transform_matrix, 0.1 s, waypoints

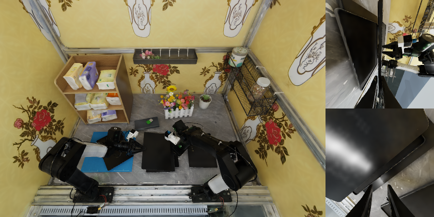R 218 -135 53, 3 28 -96, 73 -66 -17, 30. L 221 59 87, -1 -95 -30, 4 -30 95, 7. Camera -136 -64 882, 64 1 -77, 0 -100 -1
right matrix: 0.679 0.733 0.032 0.218 0.699 -0.659 0.277 -0.135 0.224 -0.166 -0.960 0.053; gripper: 0.030
left matrix: 0.999 0.036 -0.012 0.221 -0.001 -0.297 -0.955 0.059 -0.038 0.954 -0.297 0.087; gripper: 0.007

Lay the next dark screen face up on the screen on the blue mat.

right matrix: 0.867 0.496 0.047 0.224 0.475 -0.851 0.225 -0.136 0.152 -0.173 -0.973 0.065
left matrix: 1.000 -0.002 -0.009 0.224 -0.009 -0.283 -0.959 0.060 0.000 0.959 -0.283 0.096; gripper: 0.000
